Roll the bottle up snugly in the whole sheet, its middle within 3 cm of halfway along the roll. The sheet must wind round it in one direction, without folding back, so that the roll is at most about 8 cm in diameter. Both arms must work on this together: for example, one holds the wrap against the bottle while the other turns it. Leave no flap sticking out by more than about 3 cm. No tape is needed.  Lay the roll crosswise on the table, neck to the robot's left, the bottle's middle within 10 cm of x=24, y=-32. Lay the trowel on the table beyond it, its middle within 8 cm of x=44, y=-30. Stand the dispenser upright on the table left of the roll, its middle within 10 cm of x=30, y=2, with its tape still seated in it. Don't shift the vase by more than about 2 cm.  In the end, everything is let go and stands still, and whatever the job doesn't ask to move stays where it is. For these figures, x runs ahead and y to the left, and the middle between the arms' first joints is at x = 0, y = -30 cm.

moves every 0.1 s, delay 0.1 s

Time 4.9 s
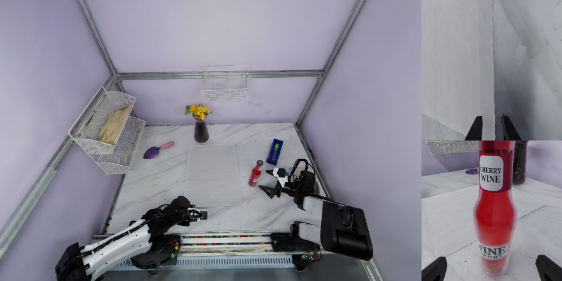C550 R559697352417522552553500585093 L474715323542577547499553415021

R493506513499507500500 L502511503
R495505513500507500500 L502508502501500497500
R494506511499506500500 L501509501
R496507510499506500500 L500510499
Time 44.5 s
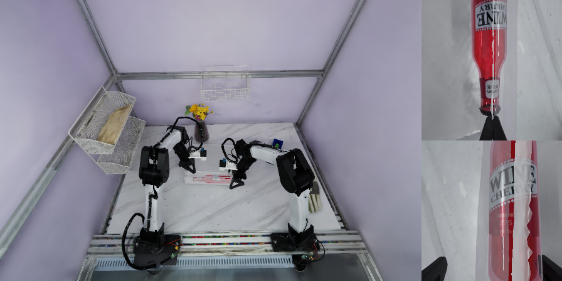C550 R520714357448579469499536593093 L473706367541581458497455411002

R500501498 L502501519506497499500
R500501498 L502503517506497499500
R500501498 L502504516506497499500
R500501498 L502504516506497499500
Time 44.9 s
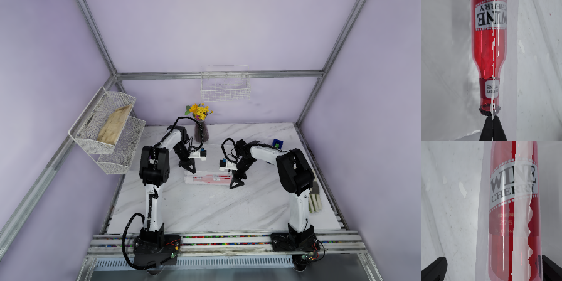C550 R520714357448579469499536593093 L473706367541581457496455411002

R500501498 L502504516506497499500
R500501498 L502504516506497499500
R500501498 L502504516506497499500
R500501498 L502504516506497499500
R500501498 L502504516506497499500
R500501498 L502504516506497499500
R500501498 L502504516506497499500
R500501498 L502504516506497499500
R500501498 L502504516506497499500
R500501498 L502504516506497499500
R500501498 L502504516506497499500
R500501498 L502504516506497499500
R497499499491503499495 L502504516506497498507
R495497500484505499495 L502504516506497499500
R495496502478505499494 L502504516506497499500
R497496504476503500494 L502504516506498498500
R498499506479502501494 L502504514506498498500
